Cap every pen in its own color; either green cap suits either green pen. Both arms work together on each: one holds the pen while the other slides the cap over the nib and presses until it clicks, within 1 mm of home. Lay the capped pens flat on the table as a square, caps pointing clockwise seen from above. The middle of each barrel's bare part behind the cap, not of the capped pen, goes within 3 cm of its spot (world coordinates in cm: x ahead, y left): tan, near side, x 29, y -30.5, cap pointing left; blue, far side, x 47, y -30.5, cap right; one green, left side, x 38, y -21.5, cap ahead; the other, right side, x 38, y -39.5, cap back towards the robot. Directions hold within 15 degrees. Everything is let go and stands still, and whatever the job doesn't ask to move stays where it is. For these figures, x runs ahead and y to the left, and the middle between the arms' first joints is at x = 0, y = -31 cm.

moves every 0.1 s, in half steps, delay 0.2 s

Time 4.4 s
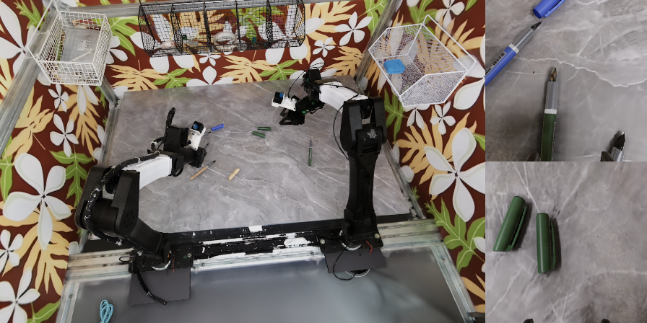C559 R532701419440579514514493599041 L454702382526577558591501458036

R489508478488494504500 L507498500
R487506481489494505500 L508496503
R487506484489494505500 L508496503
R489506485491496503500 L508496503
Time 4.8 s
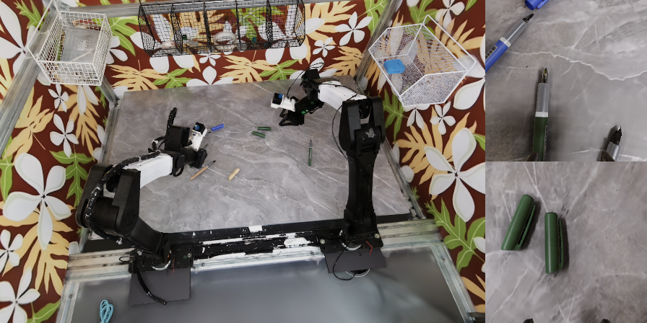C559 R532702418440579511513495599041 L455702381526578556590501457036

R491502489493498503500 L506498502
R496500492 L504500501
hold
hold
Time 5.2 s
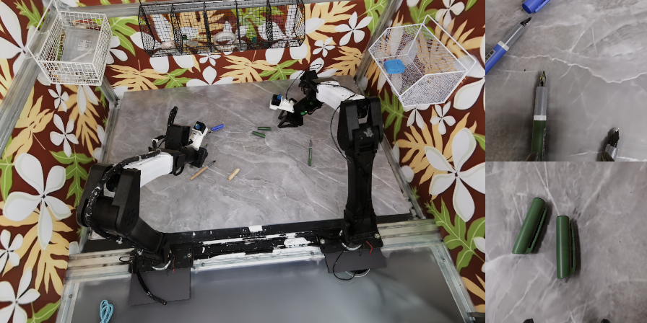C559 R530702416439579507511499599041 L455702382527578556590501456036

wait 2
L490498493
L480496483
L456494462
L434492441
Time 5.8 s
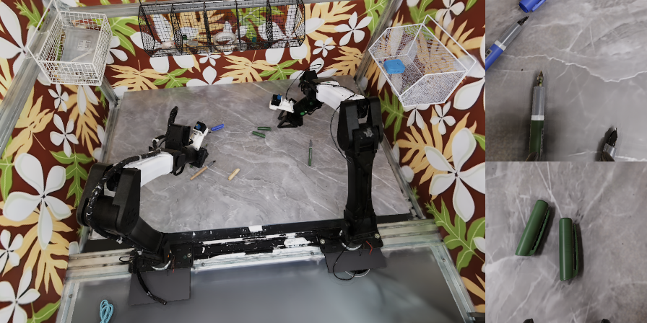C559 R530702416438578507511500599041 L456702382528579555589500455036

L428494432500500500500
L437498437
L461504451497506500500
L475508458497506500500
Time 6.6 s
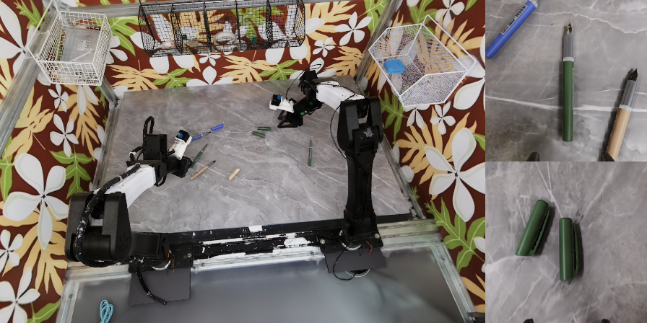C559 R530702416438578507511500599041 L443699371528578556589501454036

L496506485
L495506487
L495504489
L497502493
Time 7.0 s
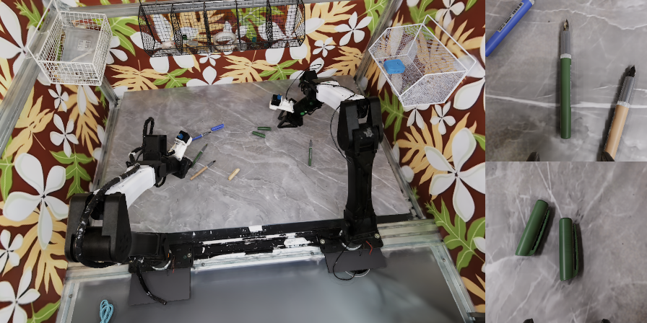C559 R530702416438578507511500599041 L442700370528578555589501454036

hold
hold
hold
hold
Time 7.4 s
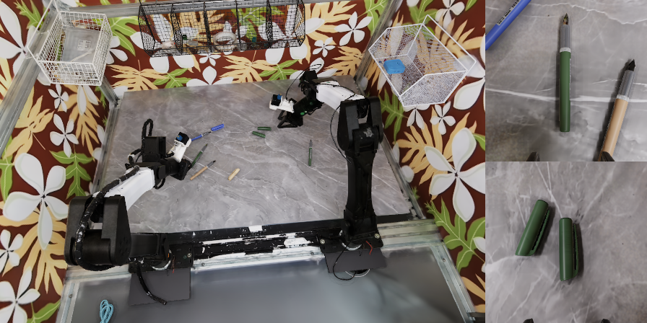C559 R530702416438578507511500599041 L442700370528578555589501454036

R489502502 L505506511
R475504504 L510508521
R444512510 L521520546
R416522515 L532524573
R423530519 L535522586506500499500
R446534518 L528518585512498501500
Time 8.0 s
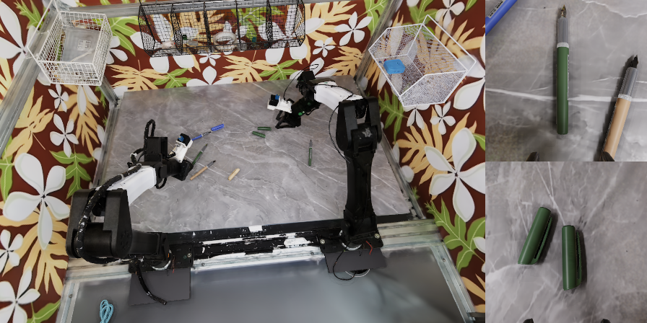C559 R525703416438578505510501599041 L444705371529581551588498453036

R479532520504504498500 L515516566513496499500
R494530523506506499500 L508518547512496501500
R499530519506504499500 L504514537510496500500
R501534513 L504512529510496500500
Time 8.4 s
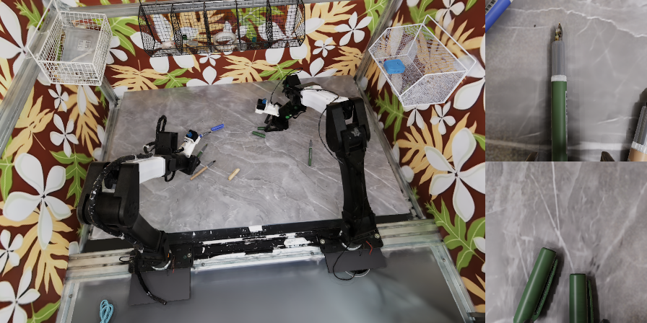C559 R517708416438578505509501600041 L447711379530581551588498452036

R501532508 L504512522507496500500
R503528507 L503512517504496501500
R505526503498502496500 L501516506500496503500
R506528502496502495500 L500522497496496502500
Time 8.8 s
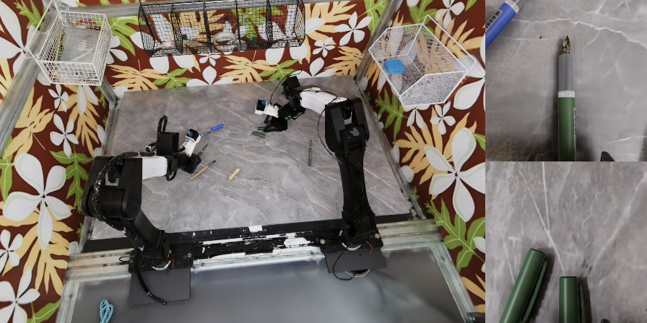C559 R517710417438578506509500600041 L448711382530578555588500452036

R504528501496502495500 L500520497496496502500
R504524501 L500518500
R505518503 L500514503
R505514503 L500512503
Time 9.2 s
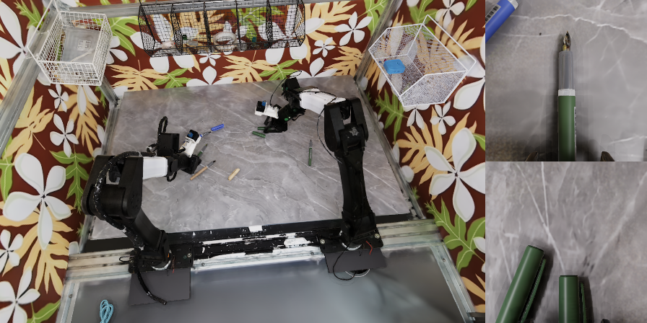C559 R517712417438578505510501600041 L447713381529579554588499453036

R505514503 L500512503
R503514502 L500512503
R503514502 L500510503
R503508502 L500506500
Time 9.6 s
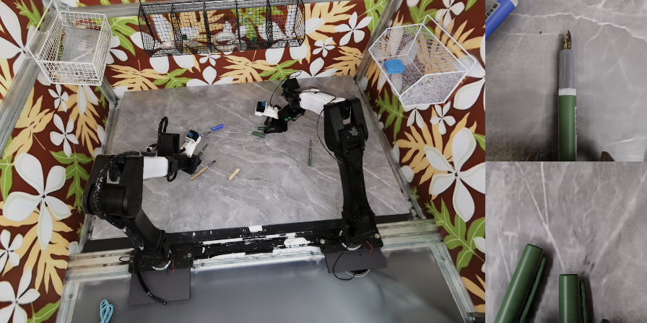C559 R517713417439579505510501600041 L448713381529579554588500453036

R502504504 L500506497
R500506503 L498506496
R500504503 L498506496
R500504503 L499506494
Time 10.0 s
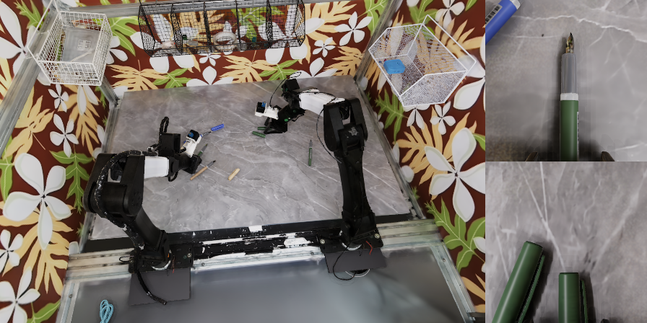C559 R517713417439579505510501599041 L448713382528579555589500454036

R502504501 L499506494
R502504501 L499506494
R502504501 L499506494
R502504501 L499506494
R501504498 L499506494
R501504498 L499506494
R501504498 L499506494
R501504498 L499506494
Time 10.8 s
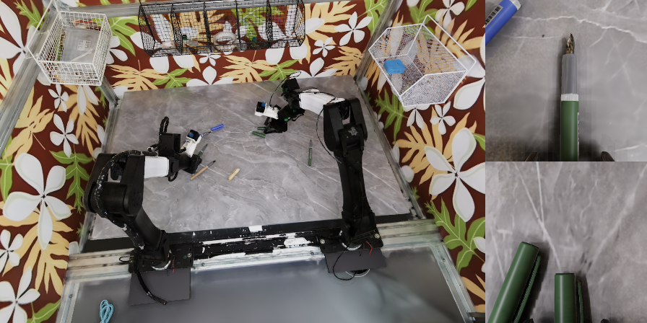C559 R517713418439579506510501599041 L448713382528579555589500454036

R501504498 L499504494
R501504498 L499504494
R501504498 L499506494
R501504498 L499504494
R501504498500500500460 L499506494497500500465
R501504498500500500460 L499506494497500500465
R502502497498500499482 L499506494496502502485
R502504494498500499484 L500506493496502502492
R502504494498500499484 L499504494496500502492
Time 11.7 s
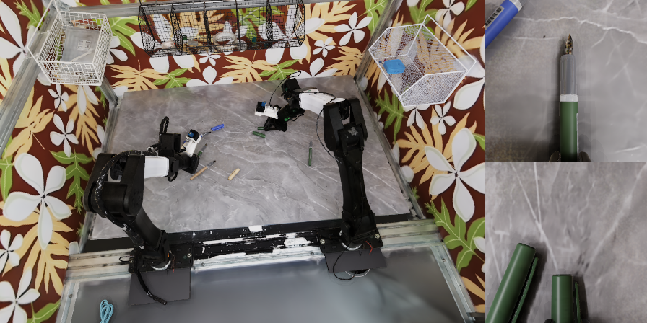C559 R517713418439579506510500599017 L448713382528578555589500454010

R502504497498500499484 L499506494497500500492
R502504494 L500506493
R502504494 L500504493
R502488497 L499496494
R501474498 L499486494
R500434497 L499462494
R498396499 L498434499
R488372489509484504490 L506406502501504498492
R475356480519470511490 L514382515508506496492
R465380459529450515490 L553388522506522487492
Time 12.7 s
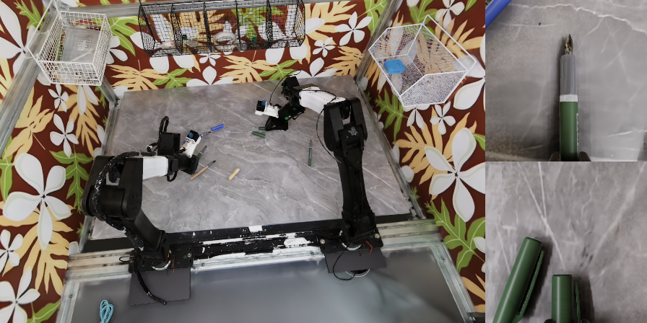C559 R518709418442581504511503599017 L447711379527583550589498454010

R456396445536434518490 L589408519500538478492
R443406438543422523490 L620438510491552472492
R439416433543418525490 L631460501486560468492
R440426429541420526490 L619470497487556469492
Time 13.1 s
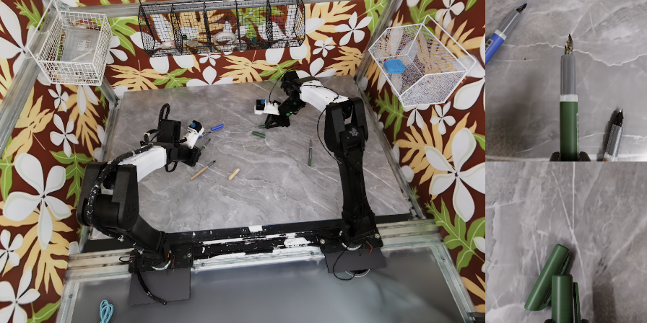C559 R516703412442581497487494599017 L456700381538582543582492444010

R442430430541422526490 L606464498492550470492
R444434444532442525490 L584458502498540474492
R446434455526460523490 L568454508502532477492
R455432471520476521490 L550454508507524480492
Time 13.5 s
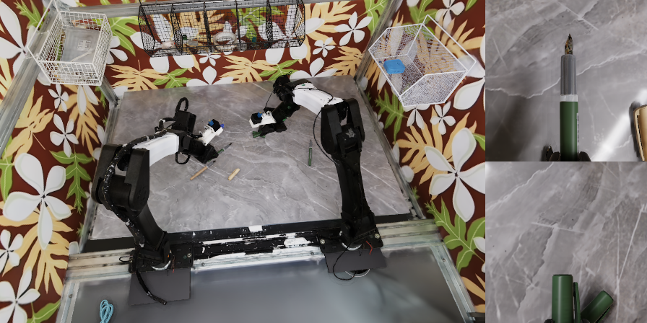C559 R509704403441580486455482587017 L471702379554581522565475429010

R463430484517486521490 L538456512509518484492
R468426497517490521490 L530458513510514485492
R472424502515494520490 L523458519512510486492
R473422503515494520490 L521458519514508488492
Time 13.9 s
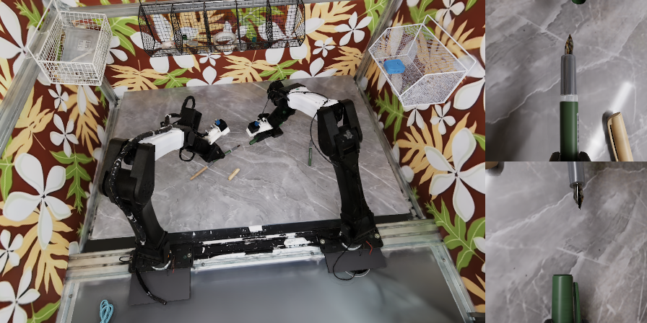C559 R507706398442580483448480583017 L475702378559579514558470425010

R474424502514494522490 L520458521514506490492
R474424499512494521490 L518458523514506490492
R474424499512494521490 L517458521514506490492
R477430501512494518490 L515462520513504492492
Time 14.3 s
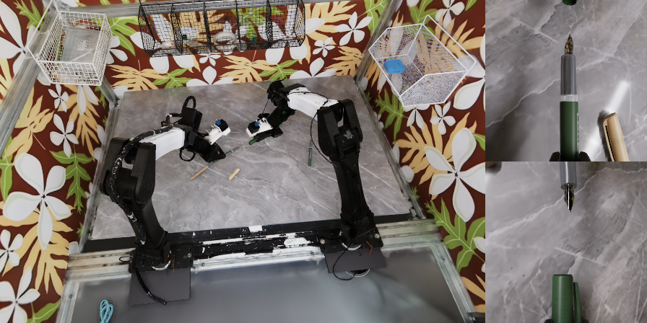C559 R506705399441579484448479583017 L476701378560579514557469424010

R483448500510496514490 L511474512509504494492
R490472500504496508490 L507482507508502496492
R496492502 L503484507507502497492
L501488506
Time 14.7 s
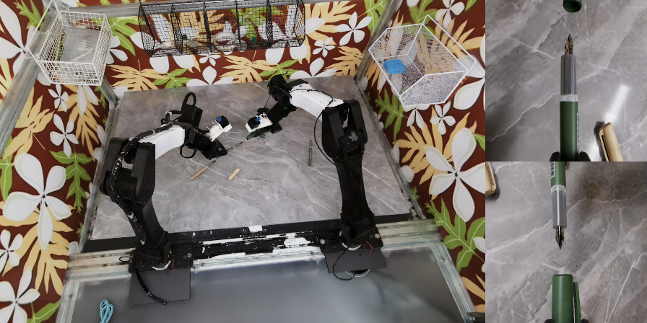C559 R503696399435575486448470580017 L478698380563576515555470422010

R500506503 L499490504
R502508501 L499490504
R503510500 L500492503
R504512498 L499496502
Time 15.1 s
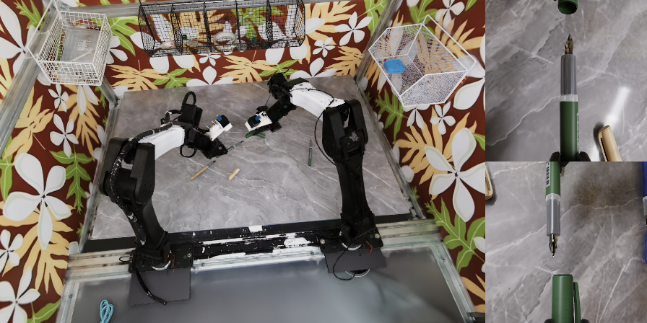C559 R503694399434574487448468579017 L478697380564575516554471421010

R504514498
R503514500
R503512500
R503512500
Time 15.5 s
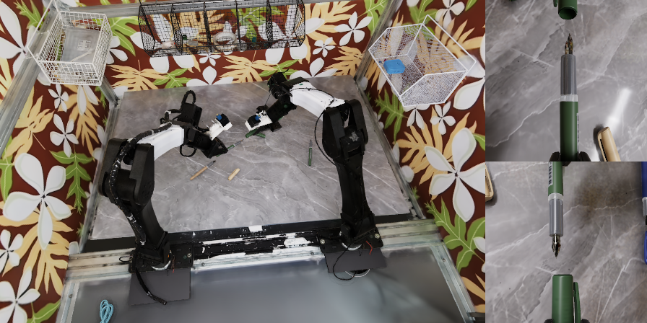C559 R503695399435574486448469580017 L478696380564575517554472421010

R502508501
R502504501
hold
hold
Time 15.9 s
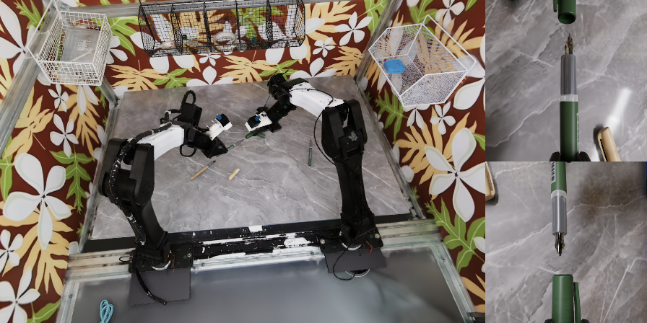C559 R503696399435575486448470580017 L478696380564575517554472421010

hold
R492502494
R485502487501496498490
R481502485
R481502485
R474502482
R464502478502500497490
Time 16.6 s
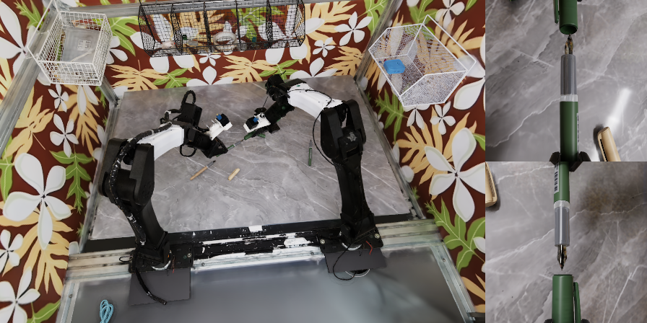C559 R501696397436575484446470578017 L478696380564575517554472421010

R451500466
R444498461
R448490456500498503490 L514486512507502493492
R455480456498494506490 L526474523516506487492
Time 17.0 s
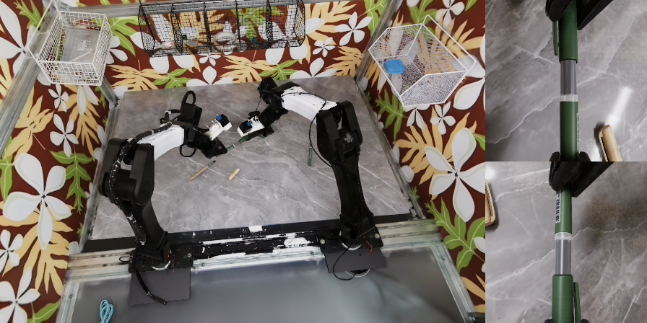C559 R493697392436575482445471578017 L477697380562577516555471422010

R471480465498494506490 L527472524518506488492
R468476458496490509490 L534462531523508484492
R461472451494488513490 L541454536528510481492
R457470446492486514490 L545450541531512480492
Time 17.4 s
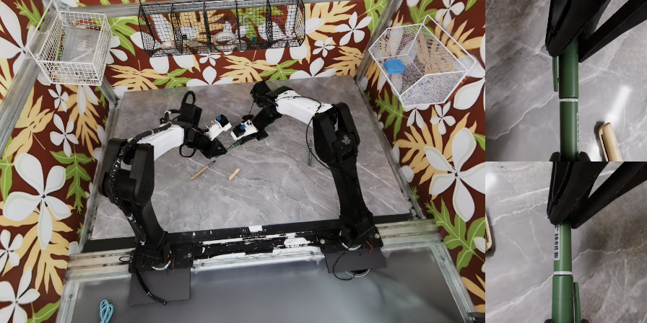C559 R490697390436575482445471578017 L477697380562577516556471422010

R457470446492486514490 L545450541531510480492
R460470445492486514490 L544448538529512479492
R460470445492486514490 L546448539531512480492
R460470445492486514490 L546448539531512480492
R464472450494488513490 L541454536528510481492
R468474455495490511490 L538456534525510481492
R473476459496490509490 L534460531523510484492
R475478463497492508490 L532464527520508485492
R478480468497494508490 L529468525519508487492
R482480473498494506490 L526472523518506488492
R482482473498494506490 L526472523516506487492
R482480473498494506490 L526472523516508487492
R482480470498494506490 L526472523516508487492
R481480472498494506490 L526472523516508487492
R483482471498494506490 L527472521516508487492
R483482471498494506490 L527472521516508487492
R482482473498494506490 L526472523516506487492
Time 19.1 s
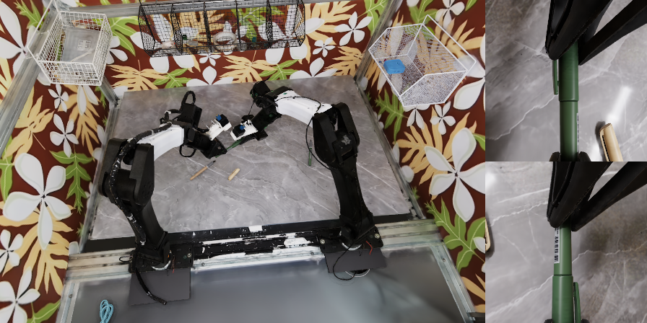C559 R490697390436574482445471578017 L477697380562577516556471422010

R482482473497494505490 L526474523516506487492
R482482473497494505490 L526474523516506487492
R482482473497494505490 L526474523518506488492
R496488488502500501527 L514486512510504492492
R509492504505504496527 L503498502502502497492
R515482503505504496522
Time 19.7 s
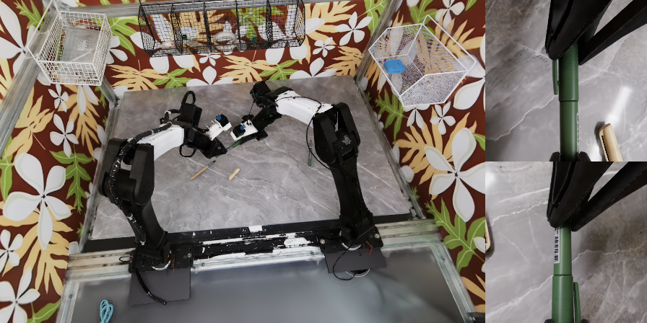C559 R490697390436575483445470578020 L477697380563576517556471422010

R524466514507506497500 L491512491494498505492
R543438518506508499500 L488514489493496507492
R560412520506508499500 L486516488491496509492
R582414536503526500500 L485518490491488509492
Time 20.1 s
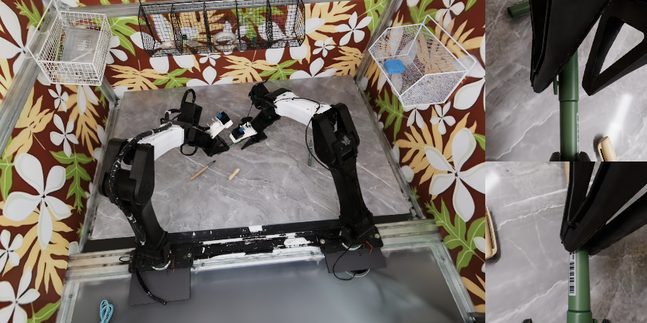C559 R490698388437575480444473578042 L480695382566572519552473419010

R596428545499542502500 L483518493492480511492
R601462544494554501500 L478522500496458517492
R597490546489562502500 L476524503497440522492
R590502553489566502500 L472526512499422526492
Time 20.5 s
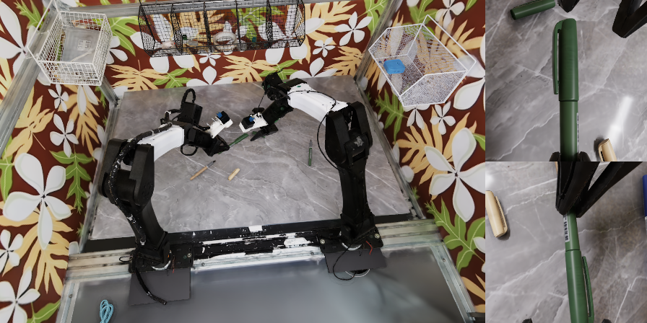C559 R503688393435575489456475586042 L480694382565573522556474422010

R587502561492568501500 L467524526502412526492
R587494568494570501500 L460526533503404527492
R588490569496572502500 L452528534506402526492
R590490570496572502500 L447530534506402526492
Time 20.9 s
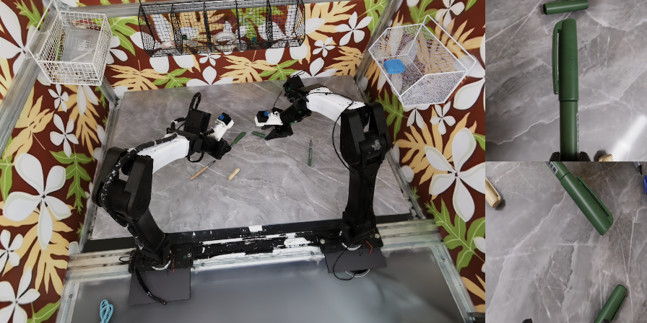C559 R517693397434576500485487598042 L481696383548577541579481442010

R592494567496572502500 L442532530506402526492
R594494568497572500500 L439544528506404526492
R595494566496574499500 L438560525505406528492
R595492566496572499500 L442572523504426525492
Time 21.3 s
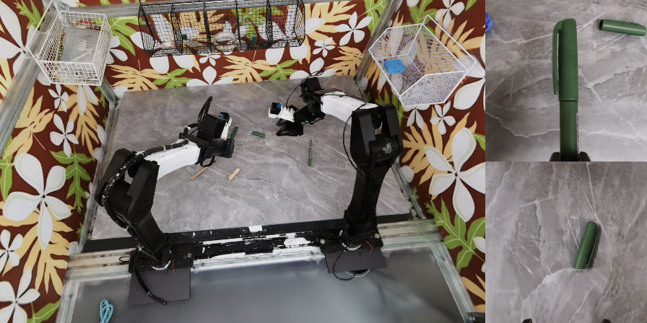C559 R530696403437576515518495598042 L480697386524579557596489476010

R595490566498572499500 L447576517505444521492
R585490559498564499500 L449564511506462516492
R578488552501556498500 L457554506505472513492
R560482544504542498500 L462546498502480514492
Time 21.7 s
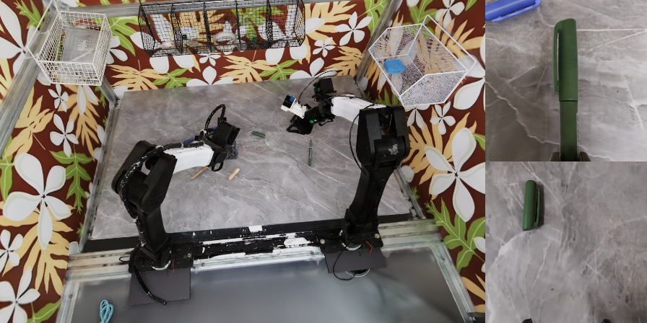C559 R543699410446579528548502588042 L478706389505579561600494500010

R548482536507534497500 L463544494500484514492
R534482528508524499500 L464540489497486515492
R527480524509516497500 L462538488497488515492
R524480522511512498500 L461536485496488517492
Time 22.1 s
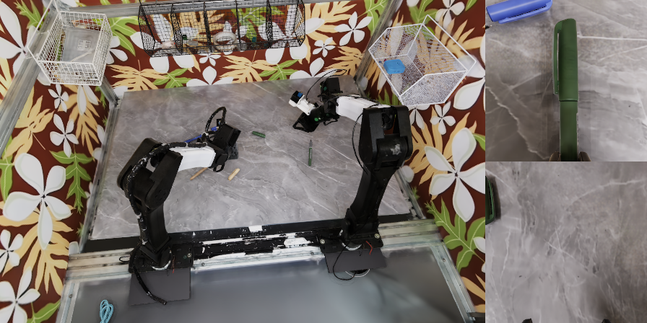C559 R548699413450580534560504580042 L478708391504577563600493503010

R522478520511510498500 L461536485496488517492
R522478520511510498500 L461536485495488518492
R522478520511508498500 L461536485495488518492
R519480515511508498500 L464532485494488515492
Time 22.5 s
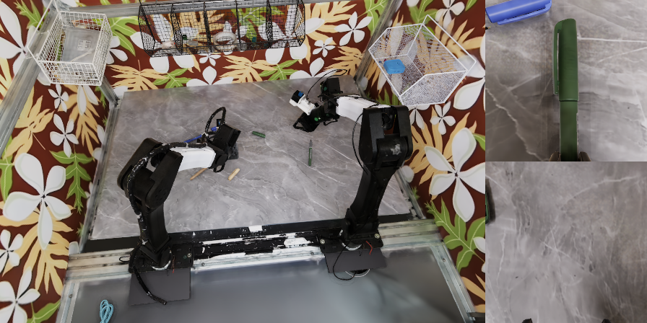C559 R548699413451580534562504578042 L477708391503577564600493504010

R512482511508504499500 L474522489496492512492
R504490505 L482508495498494506492
R499498504 L491502499
L497502498
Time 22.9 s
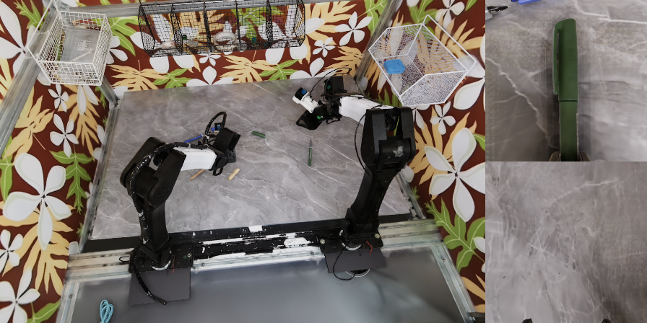C559 R551697415453579540565500576042 L474712389496578562600499508010

hold
hold
hold
hold
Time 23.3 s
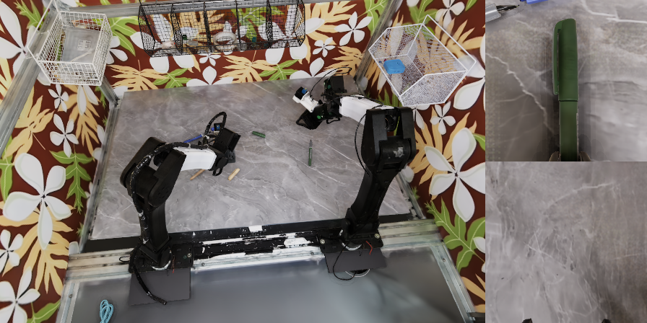C559 R551697415453579540565500576042 L473713389495578562600500509010

L500500500500502500529
L502500501500502500529
L502500501500502500522
hold
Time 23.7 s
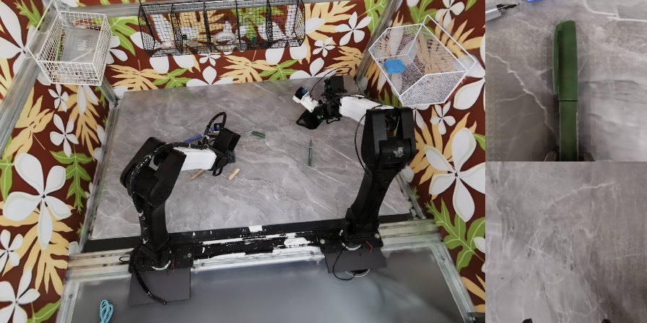C559 R551697415453579540565500576042 L473713389495578562600500509037

L502486501
L503474500
L504442498
L507406497
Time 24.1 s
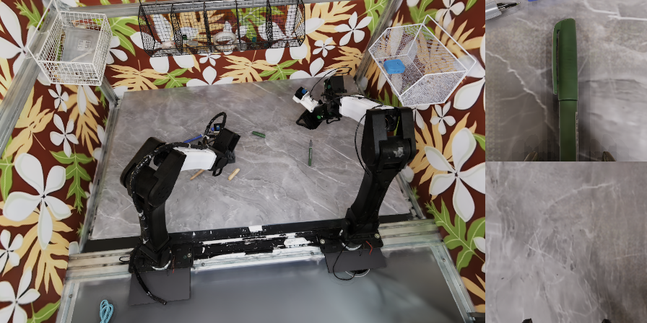C559 R551697415453579540565500576042 L472713388494579561600500509037

L545390492506504495500
L582390487510506492500
R501504498 L615432475510508492500
R500504497 L621468467507506493500
